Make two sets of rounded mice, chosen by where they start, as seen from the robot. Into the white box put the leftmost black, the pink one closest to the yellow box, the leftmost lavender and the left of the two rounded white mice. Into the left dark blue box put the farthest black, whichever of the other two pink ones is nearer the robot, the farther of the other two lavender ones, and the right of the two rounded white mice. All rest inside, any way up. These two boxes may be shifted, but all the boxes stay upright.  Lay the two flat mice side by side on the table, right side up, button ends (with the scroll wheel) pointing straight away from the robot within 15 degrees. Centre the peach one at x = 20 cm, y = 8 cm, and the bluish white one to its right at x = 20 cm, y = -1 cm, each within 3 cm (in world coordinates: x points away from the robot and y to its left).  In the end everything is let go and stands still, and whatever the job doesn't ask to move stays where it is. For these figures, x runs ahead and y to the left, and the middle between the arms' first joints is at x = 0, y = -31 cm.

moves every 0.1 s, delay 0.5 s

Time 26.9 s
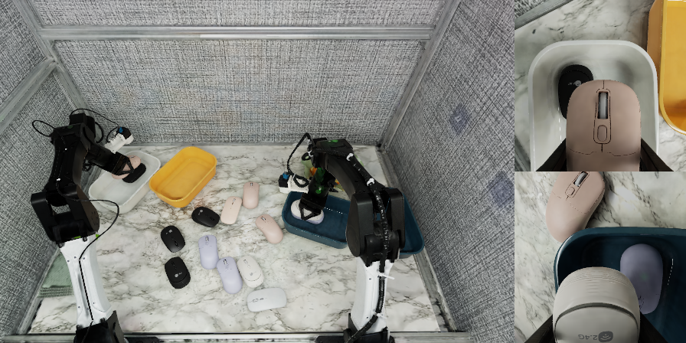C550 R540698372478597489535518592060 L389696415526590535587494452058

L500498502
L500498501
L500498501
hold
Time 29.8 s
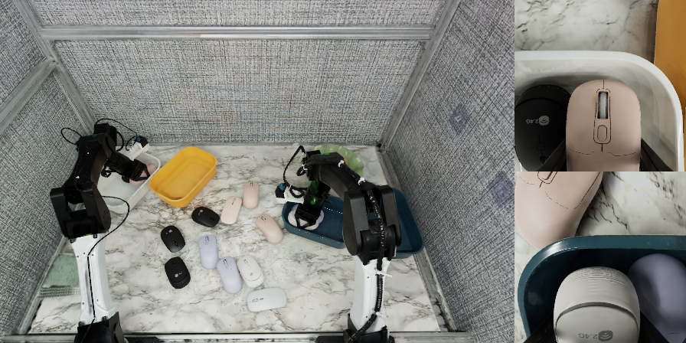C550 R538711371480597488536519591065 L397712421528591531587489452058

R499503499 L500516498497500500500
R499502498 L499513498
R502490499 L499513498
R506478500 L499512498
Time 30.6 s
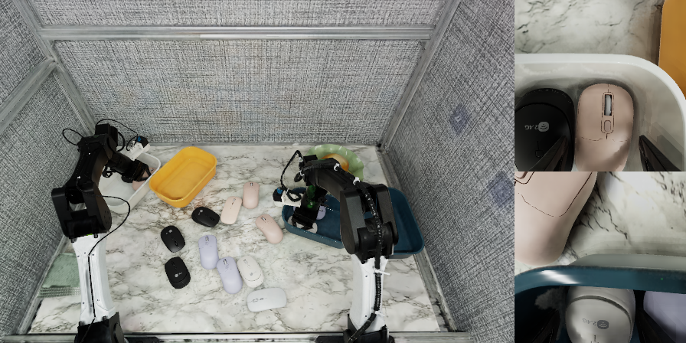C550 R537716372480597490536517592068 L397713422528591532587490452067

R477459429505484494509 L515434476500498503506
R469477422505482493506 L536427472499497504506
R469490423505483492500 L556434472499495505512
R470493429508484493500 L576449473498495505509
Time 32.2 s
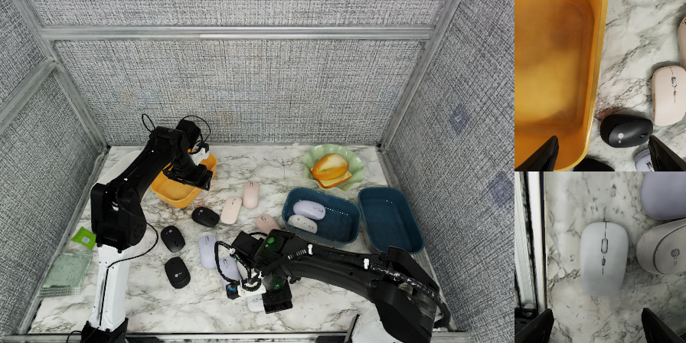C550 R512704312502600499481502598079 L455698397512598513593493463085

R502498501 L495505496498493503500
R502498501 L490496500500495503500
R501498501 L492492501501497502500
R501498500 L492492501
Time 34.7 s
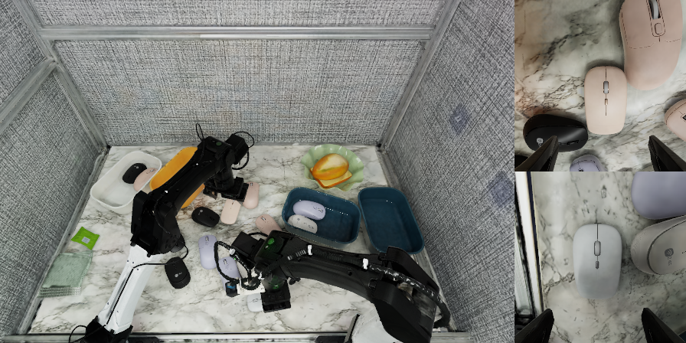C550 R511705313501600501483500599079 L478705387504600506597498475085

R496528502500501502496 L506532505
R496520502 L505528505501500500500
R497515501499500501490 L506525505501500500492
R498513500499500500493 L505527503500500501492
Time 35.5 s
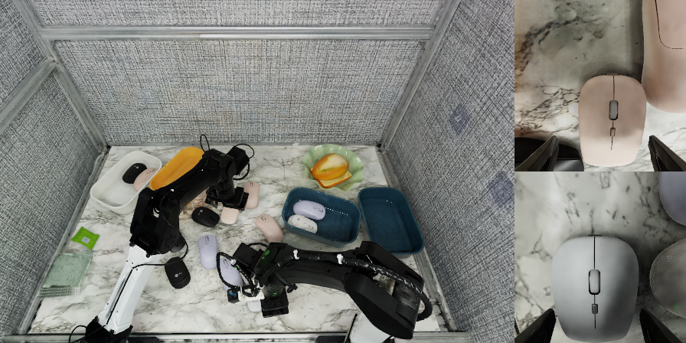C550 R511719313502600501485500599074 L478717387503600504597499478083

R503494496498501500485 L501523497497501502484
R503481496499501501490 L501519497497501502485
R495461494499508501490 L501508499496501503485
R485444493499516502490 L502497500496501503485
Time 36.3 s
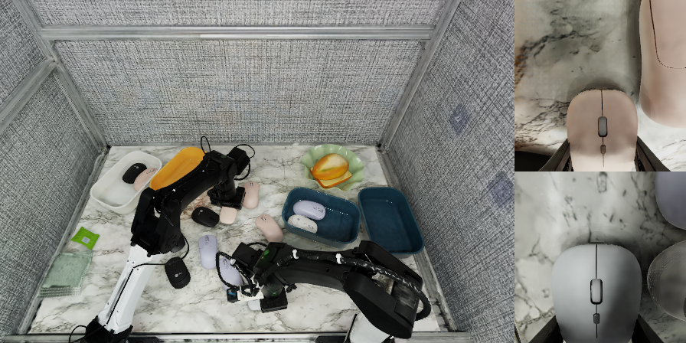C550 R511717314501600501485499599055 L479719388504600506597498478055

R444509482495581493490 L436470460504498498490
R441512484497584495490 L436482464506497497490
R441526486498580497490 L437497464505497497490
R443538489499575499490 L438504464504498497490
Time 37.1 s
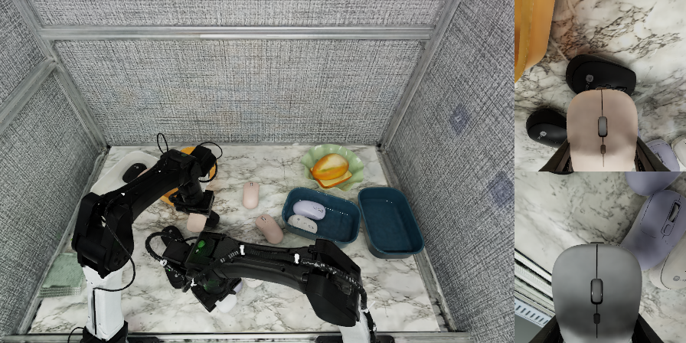C550 R474700309501600500576499565055 L453701369501600503599499484055

R498523498500507500490 L437507461502501498490
R500518498500504499490 L437510459502501499490
R501516497 L441520461500502499490
R502514497 L445529464500503499490
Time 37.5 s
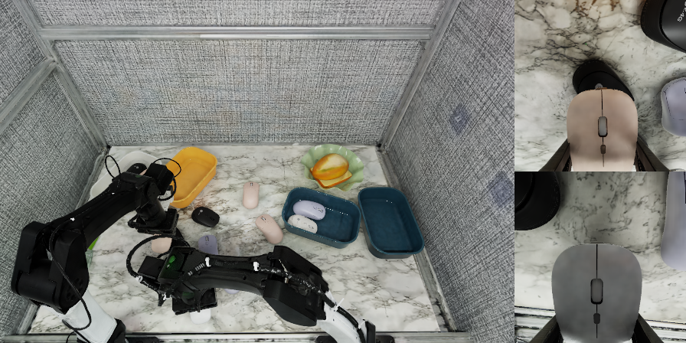C550 R463711307503600499598497519055 L432702355501600504600499492055

R503515497 L461539477499506499490
R503514497 L475545488500507499490
R504513497 L490535502502508500490
R503510497 L496527508502507500490
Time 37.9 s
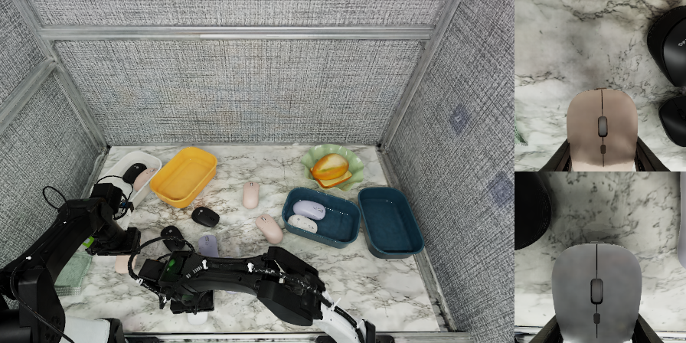C550 R461716307501600500600499507055 L406703338501600507600499502055

R502505498 L498515511503505500490
L499509509502504499490
L501507505500503498490
L502507502499502498490
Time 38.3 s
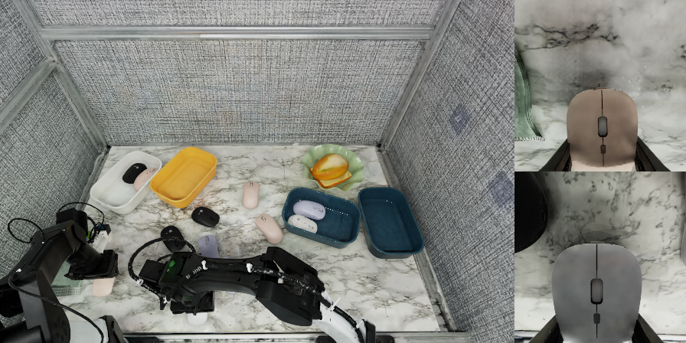C550 R461717307501600500600499506055 L393714328501600504600499505055

L502507501499502498490
L502507501
L502506500
L503504500
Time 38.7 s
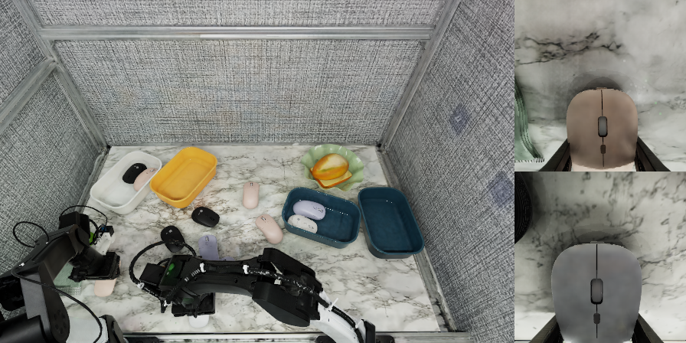C550 R461719307503600499600497506055 L392717330500600507600500501055

L502502500
hold
hold
hold
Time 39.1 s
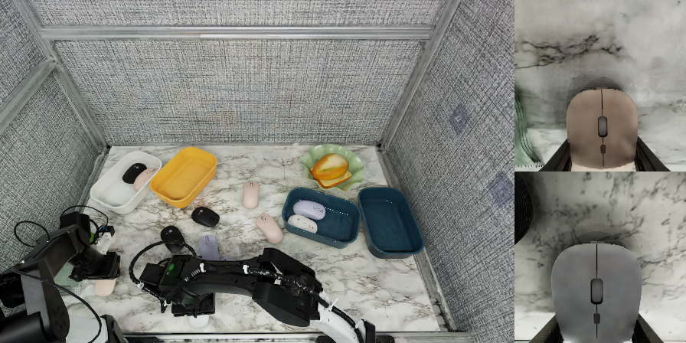C550 R461719307503600499600497506055 L392718330500600506600500500055

hold
R500501502 L501500500
R500503504 L502500502
R500503504500499500514 L502500502499499499514
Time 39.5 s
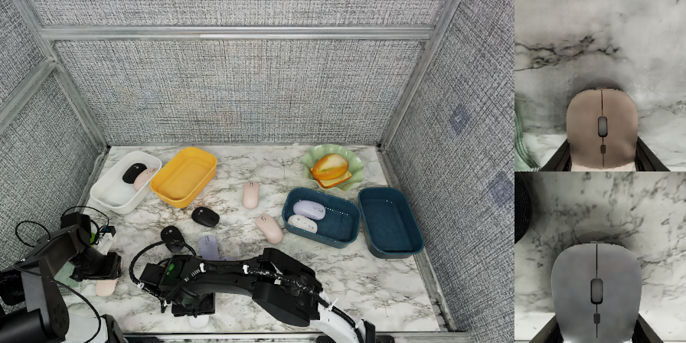C550 R461719307503600499600497506055 L392719330501600506600499499055

R500503504500500500512 L502500502499499499512
R500503503500500500509 L501500502499499499510
R500503502 L500498503
R500503502 L499497504
R500503502 L499496504
R500503502 L499497504
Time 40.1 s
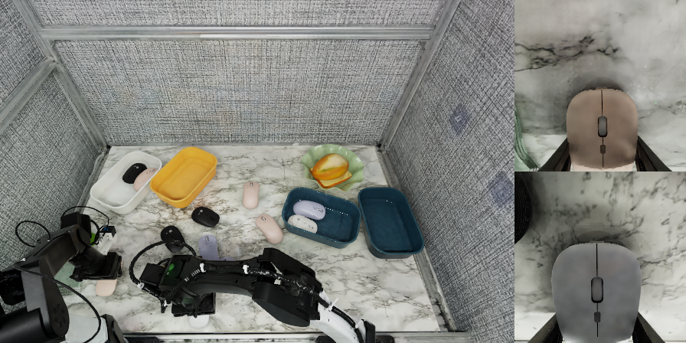C550 R461719307503600499600497506061 L393719330502600506600498499061

R500502501 L499497504
R501491501 L500488502501499501500
R501479502 L501478500502500501500
R506459508500497500500 L510463495501499501500
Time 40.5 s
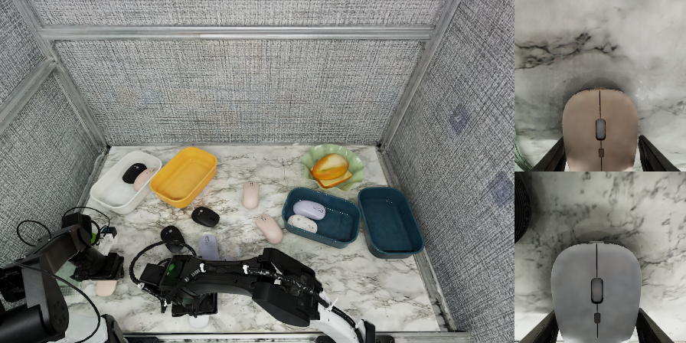C550 R461720307503600499600497506066 L393720330503600505600497499066

R509440516500495500500 L519451490
R521435533500491499510 L538453481498499502511
R533434546501488498510 L551461473495497502511
R546445556501484496514 L559478465492495501513
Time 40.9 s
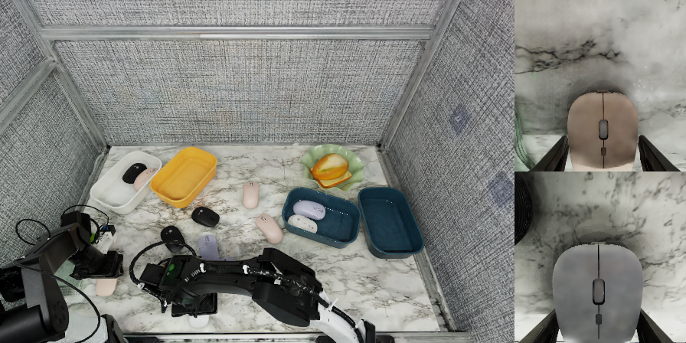C550 R462720307503600499600497507066 L392718331502600506600498501066

R552457561501481495509 L557488463491492501507
R553474563499478493508 L553494467493490502506
R552485563498476492500 L551496472495488502500
R549490563497474493500 L551500476496487503500
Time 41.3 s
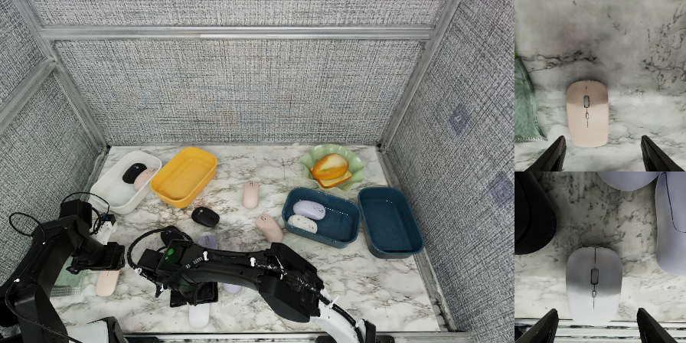C550 R463709313504600498599496511073 L400704332501599511600499498073

R548496562496474492500 L551502480497486504500
R547499561495474493500 L558502482498487503500
R546496561496474494500 L563501484500487502500
R542496555497476496500 L562503485501487501500
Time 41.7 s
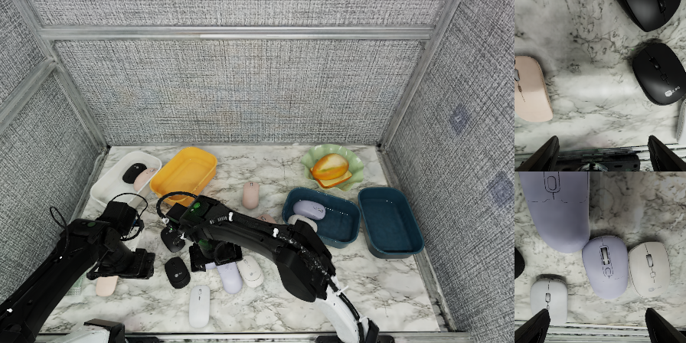C550 R476701331509600497597492522085 L420700324503600506600498494084

R538498550498478497500 L558507486501487500500
R528503531497482496500 L539511491501488500500
R519508517496486496500 L524513495501490500500
R510505505497491496500 L511508500502493499500
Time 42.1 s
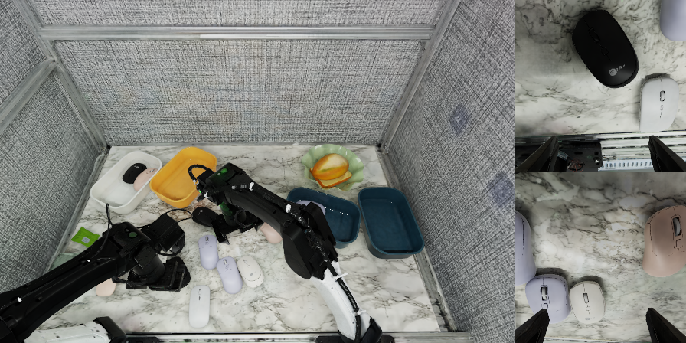C550 R492701355514599496590489542087 L442700315500600499600500495085

R504499500498494498500 L504505502502495499500
R501495499499496499500 L500503502
R500493500 L498503500
R500494500 L496503500
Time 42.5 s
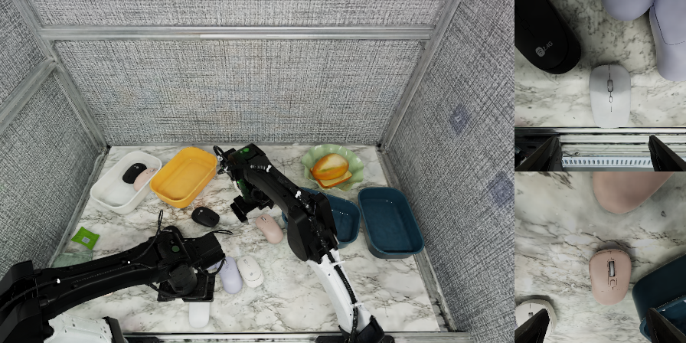C550 R504702372517599497582488556087 L459703309499600498600501501085

R501495499 L495503499
R501497498 L495503499
R501497498 L496502499
R500498499 L497501500
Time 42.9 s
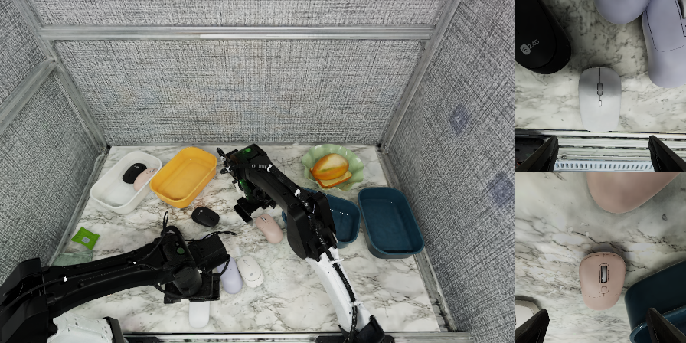C550 R505704373519598495578488561087 L462704310502600499600498507085

L498500501
L498500501
hold
hold
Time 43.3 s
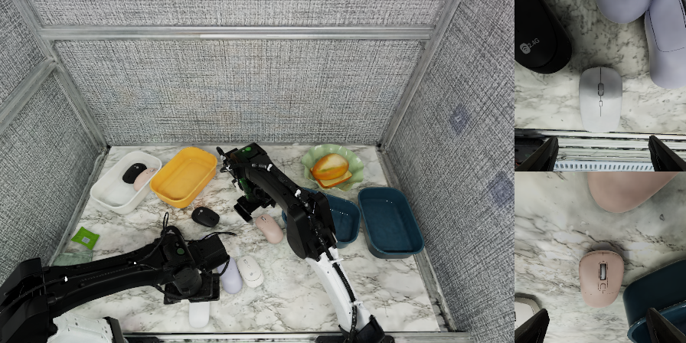C550 R506703373519598495577488562087 L462704309501600499600499507085

hold
hold
R501505500501501500500 L499509498500500501500
R502510500502503501500 L499518497499500502500
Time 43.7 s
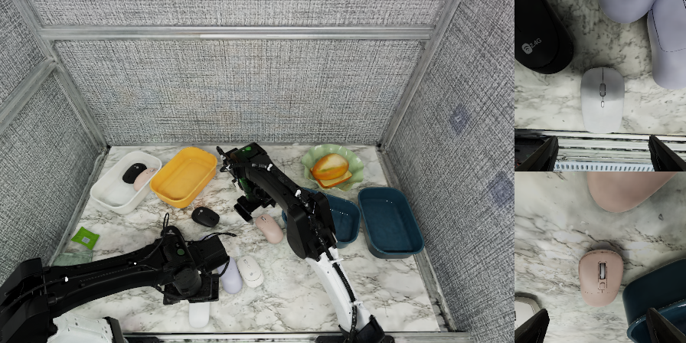C550 R506703373519598495577488562087 L461705309501600499600500507085

R505524499502503500500 L500531496499499502500
R506531501504504501500 L503540498
R503524507507503504500 L505539500
R499517513509502506500 L507533503
R496509516510502506492 L510521506502499497492
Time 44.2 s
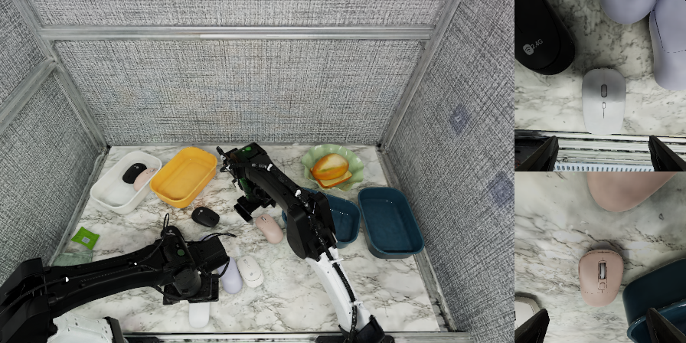C550 R506703373520598495577488562087 L461705309500600499600500507085

R495505515508501506492 L511514506502499497492
R496508513506501504486 L510507506502499497486
R497514512505502503491 L509504505501499498490
R498514511505502503466 L506503503501499499466
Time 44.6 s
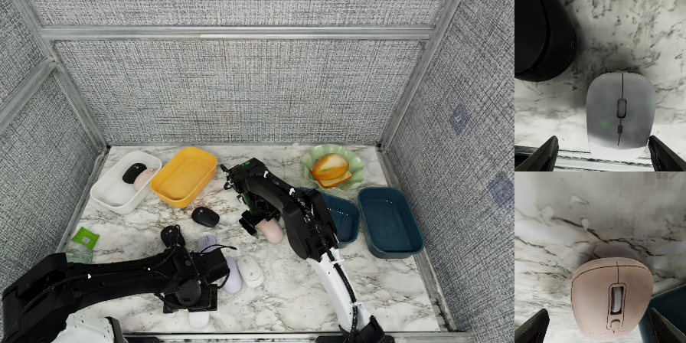C550 R510717367526596488577487562087 L458717307495600497600505507085

R499514510504502502470 L504503502500499500471
R500510509504502502484 L503502502500499500484
R501506509504502501484 L503502502500500500486
R497497511503502501484 L502490502501500499486
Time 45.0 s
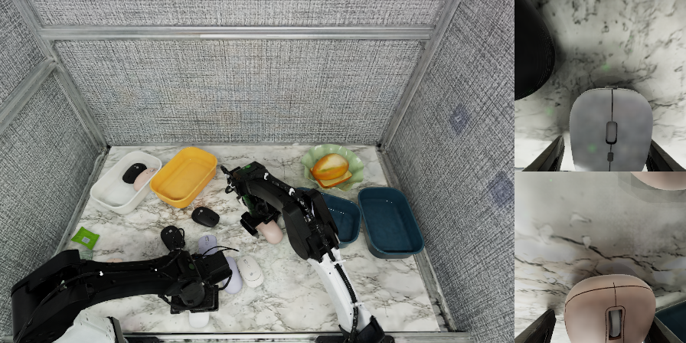C550 R509719368523597491577487562073 L461721308498600499600502508071

R494488513502502500490 L502478502501500498486
R491463513504504501490 L493461506
R493442506504506502490 L486446510501502498490
R513431494505521503490 L464448517501503499490
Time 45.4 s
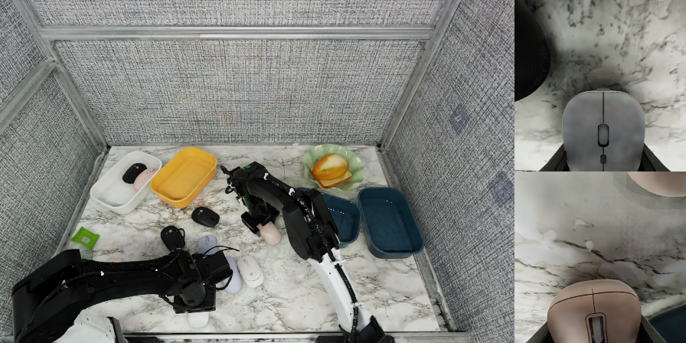C550 R509720369523597491577488562058 L461721308498600499600502508054

R530431486505534505490 L443457521499505502490
R548450482503552504490 L426477520497507504490
R556460488505565505490 L423490517495510505490
R559476494507574505490 L428500520496513504490
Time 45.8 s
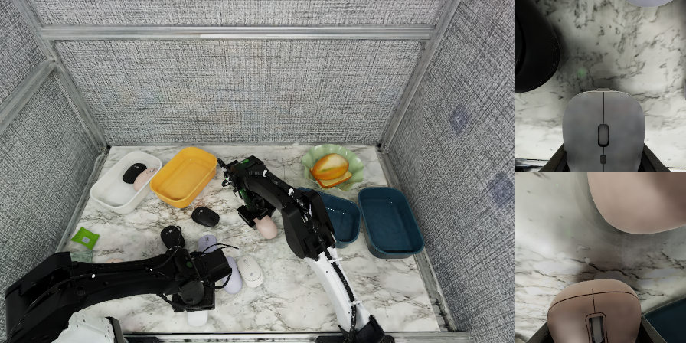C550 R505714373520598495578487561058 L461715309500600500600500508054

R555489496507577505490 L433506522497515502490
R550494498508578504490 L442518524498515500490
R546493501510578504490 L448529524499515500490
R547492503510579503490 L466539520500514499490
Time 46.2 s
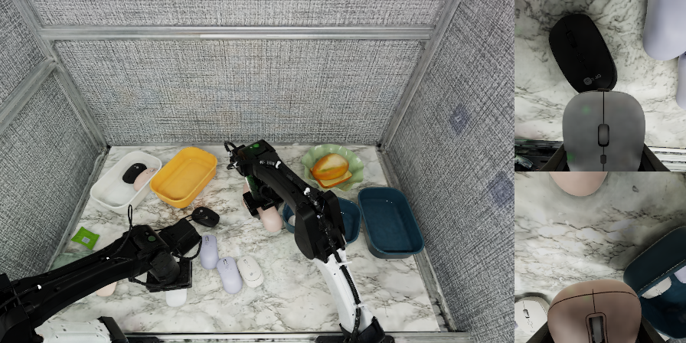C550 R512697371517598494593486534058 L445703318502600502599498512054

R548491502509579503490 L480540518503512498490
R550492502506579501490 L493529517505510498490
R551494500504578500490 L499519516506507498490
R548497499502573498490 L500509515506504498490
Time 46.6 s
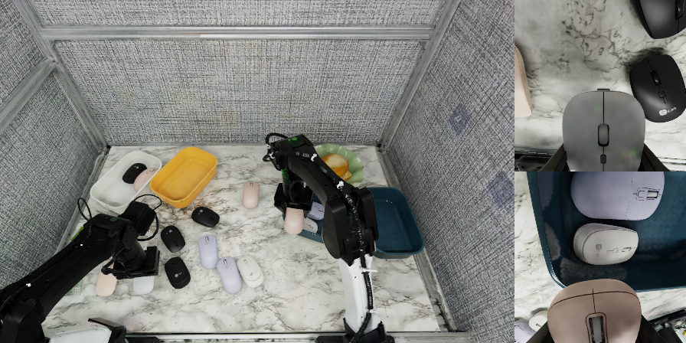C550 R533695367512598485591483463058 L422706325499600498599501511054

R545499496500569497490 L500504510505502498490
R532500497500553498490 L500502506503501498490
R520501497501540499490 L500501504
R508500498502524500490 L500500503
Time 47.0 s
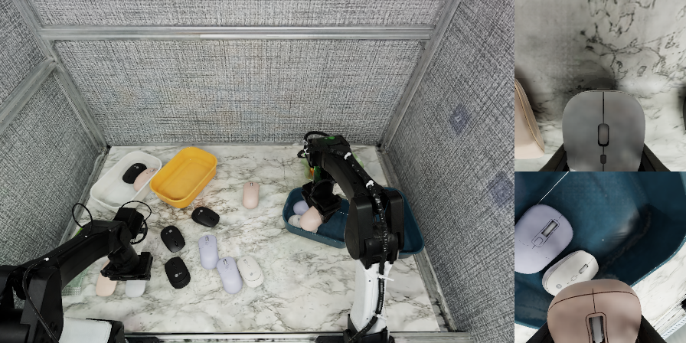C550 R550695367502599483539484409058 L415718327499600495600501502054

R502498499503514500490 L500500503
R499496501504508501490 L501500502
R500495501504506501490 L501500501
R500495500504504501490
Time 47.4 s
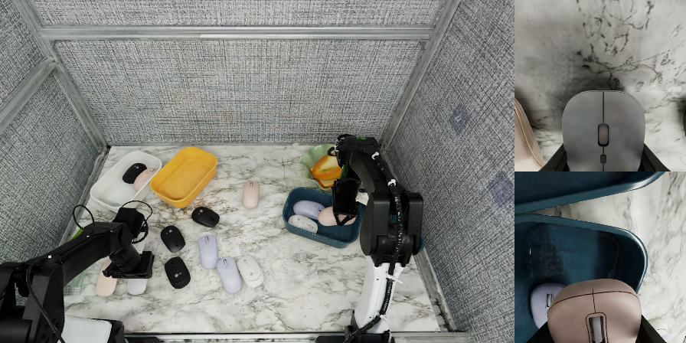C550 R564696366497598481482481403058 L415719330499600499600501500054

R500494500504503501490
R500494500503502501490
R500495501503502501490
R500498501
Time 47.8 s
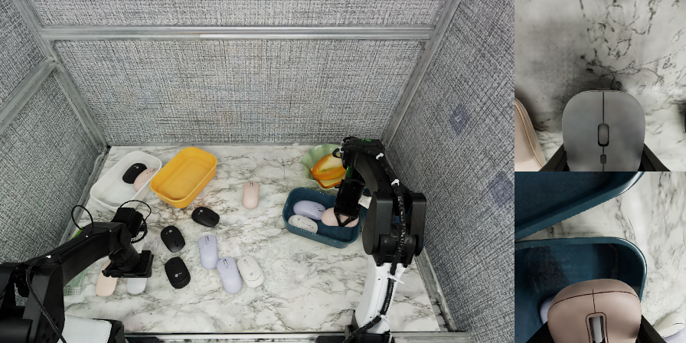C550 R567697365495598480465480409058 L415719330499600500600501500054

hold
hold
hold
hold
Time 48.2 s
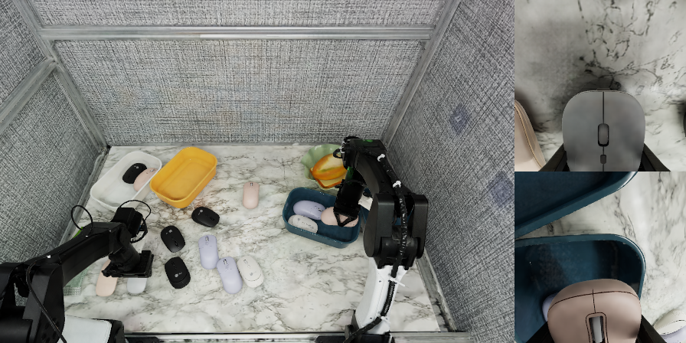C550 R566696365494598483463482409058 L415719330500600500600500499054

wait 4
L501503499
L502506498499500501490
L502505499499500501514
L502503500500500501513
L501502501500500501510
L502501501
L502501501
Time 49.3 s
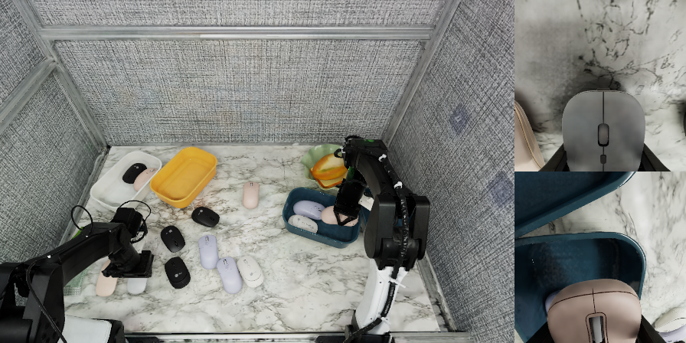C550 R566696366493599484462483409058 L415720330500600500600500499054

L502501501
hold
hold
L500490502501499500500
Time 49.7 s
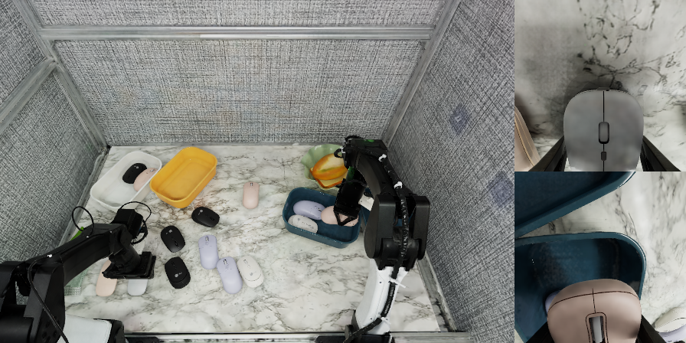C550 R566696366493599484462483409058 L415721330500600499600500500066

L500479503
L507461505502498500500
L513445507503497500500
L530447509500495500515
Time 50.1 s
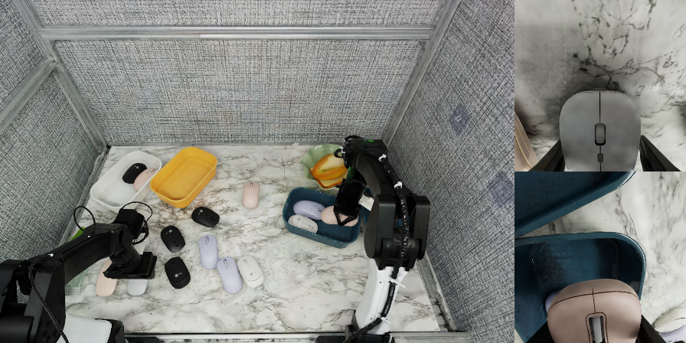C550 R566696366493599484462483409058 L415721330500600499600500499066

L541457507495492501515
L554474508493489502515
L560485511493486502507
L563491516496484502505
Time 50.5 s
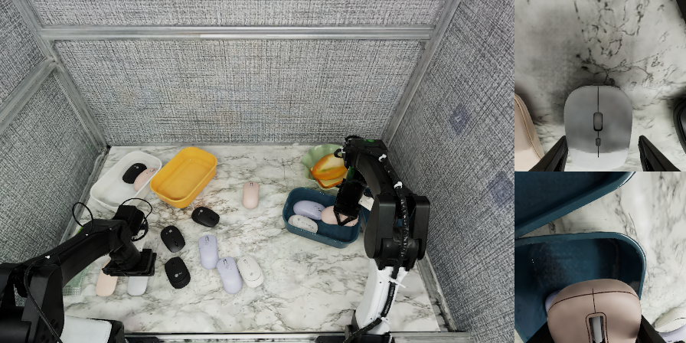C550 R566696366493599484462483409058 L417715331500600500600500500066

L564493521499483501500
L559498522500483500500
L553503521501484499500
L534508514500487500500
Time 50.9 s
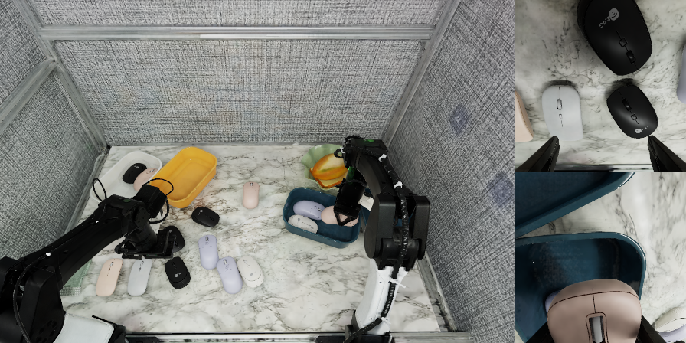C550 R566696366493599484462483409058 L430703337500600502600500501083

L521510509500491500500
L509506505500494499500
L504501505501496499500
L503498504
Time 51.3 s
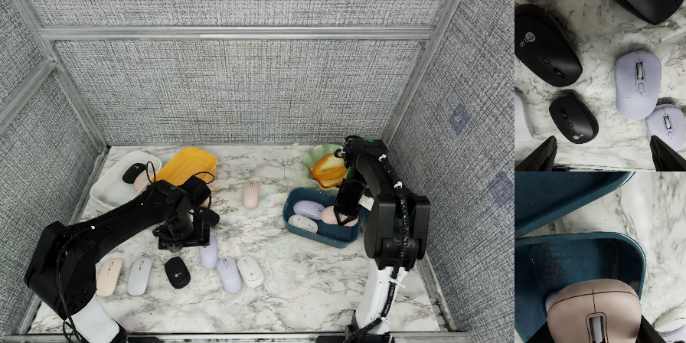C550 R566696366493599484462483409058 L452701344499600499600501510088

L502498503
L502498503
L501498502
L501498502
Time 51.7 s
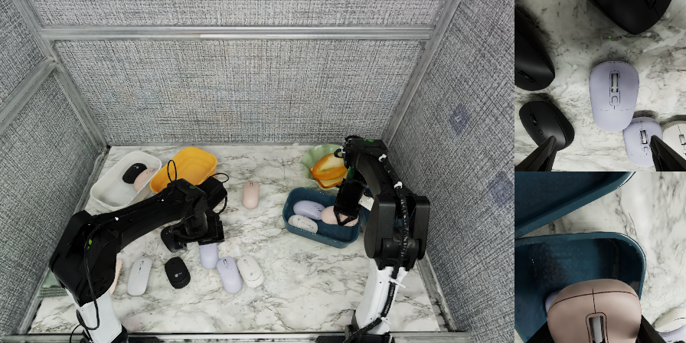C550 R566696366493599484462483409058 L461705346499600498598502519088

L501498502
hold
hold
hold
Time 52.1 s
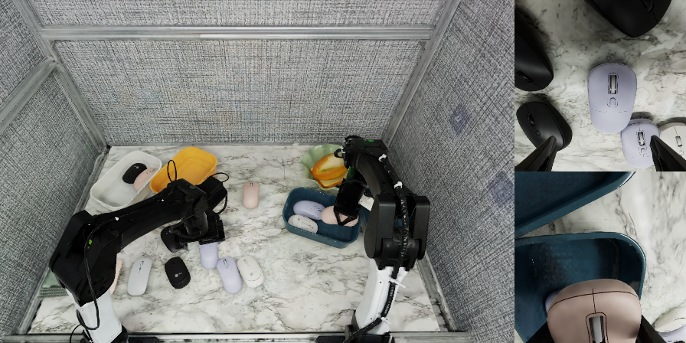C550 R566696366493599484462483409058 L461705347499600499598501521088

L499501499
hold
hold
hold
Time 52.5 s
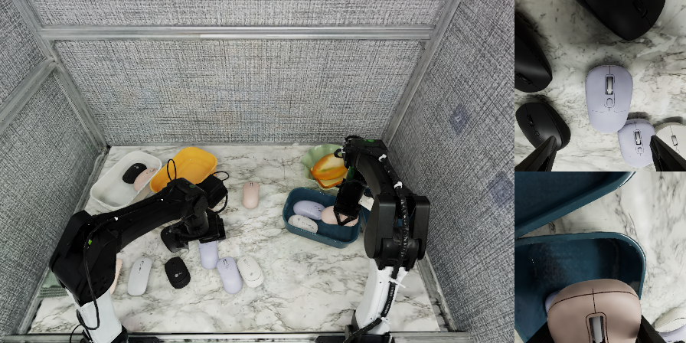C550 R566696366493599484462483409058 L462705348500600500598500521088

hold
R500507498 L500511498499501501500
R499515497501499499490 L501522497498501502500
R498532495 L503536498498502502500
R497542498504499499490 L504546498499502502500
R497542502506499499490 L504543499
R497537509508500499490 L504535502
R497524513508500499490 L504523504503501499491
R497515513507500500490 L503517505503501499491
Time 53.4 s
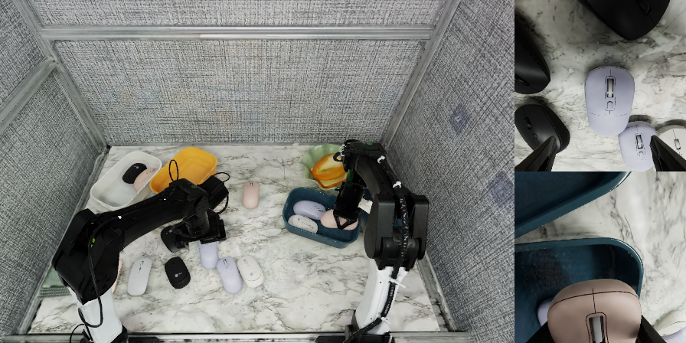C550 R566700363493598481462479410058 L462707347499600498598502521088

R497508512505500500514 L503513504502501499486
R497505509503500500509 L502511502502501500491
R497504506502500500507 L500510500501501500466
R497503505 L498510499501501501470
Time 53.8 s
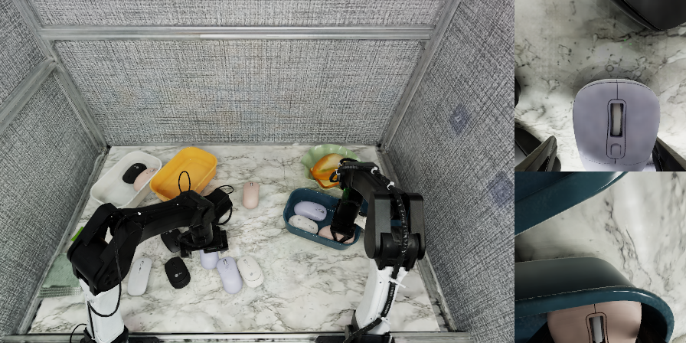C550 R566713358493597479462478410058 L462720346497600495598504520086

R497503505 L496510497500501502483
R497503504 L496510497500501502484
R497503504 L496510497500501502484
R498492504 L495508496
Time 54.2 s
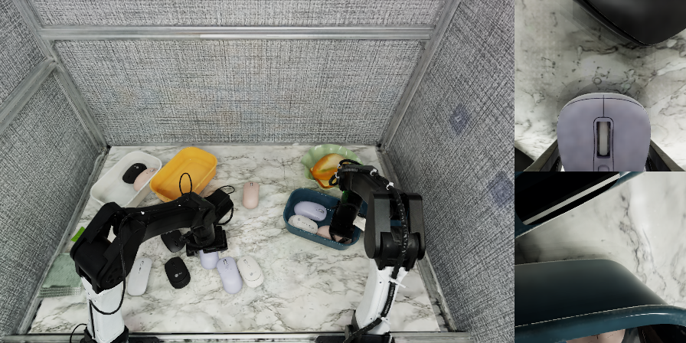C550 R566715360493598482462481409067 L464721348499600498598501520065

R499480504 L495506496
R496457506502495501500 L495491496
R493438507503491502500 L495477496501501501490
R476435504504476506506 L489458501502502501490
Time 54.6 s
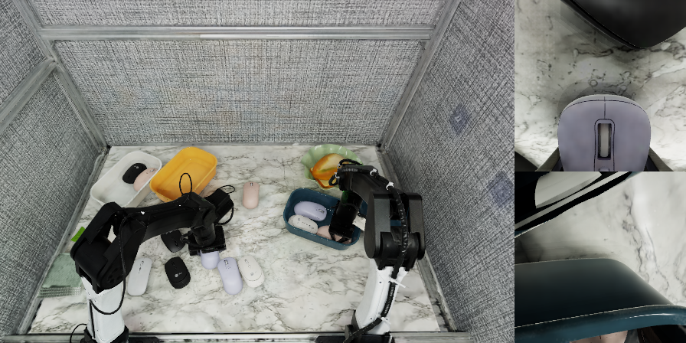C550 R566716361493598483462482409067 L464722348500600498598501520058

R461437500505463508506 L484439506503504501490
R442454498508447511510 L471429518505507501490
R431469501510438512507 L456429526505509502490
R428484503512433512511 L437448529503513505490
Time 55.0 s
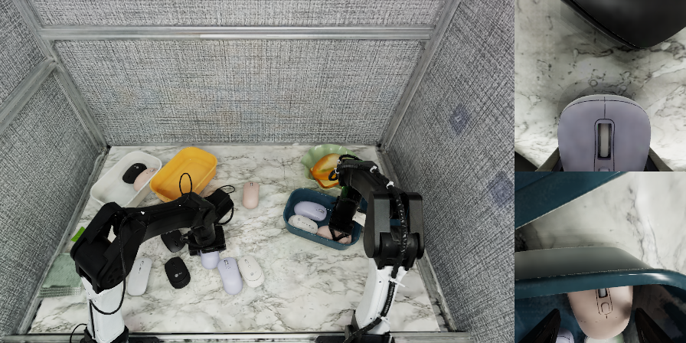C550 R565711364494599485463483409067 L464721348499600498598501520058

R428492508513431512508 L428465530501516507490
R428496512515430512508 L425482530499520507490
R427498516517430512500 L426491534499522507490
R427497517519430511500 L429496538500524506490
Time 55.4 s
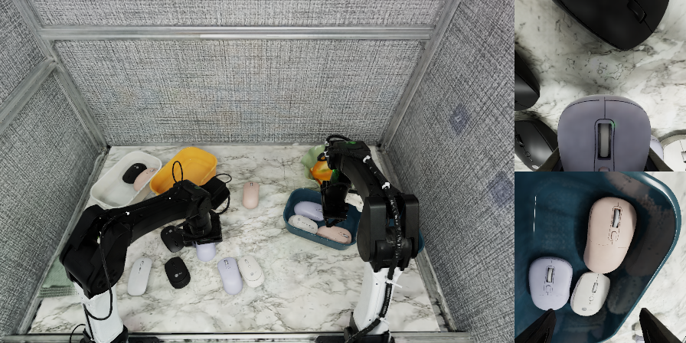C550 R553697368492599489499489401077 L461708351500600500599500517058

R426494517521429510500 L430499540500524506490
R425492518523429510500 L430497541501525506490
R425493518524429509500 L430494543502525506490
R426494518525429507500 L430494543502524506490
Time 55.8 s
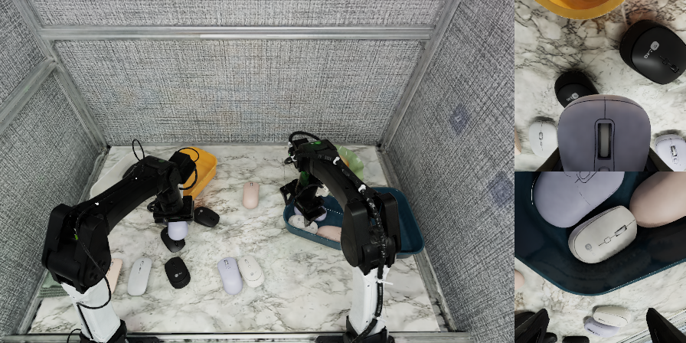C550 R529695368487599491562501422088 L440698363496600501600504508058

R427495518526429505500 L430494542501524506490
R428496518527430504500 L432493542502523506490
R430498517528431502500 L433491542503522506490
R436506516526437502500 L440491538503520505490
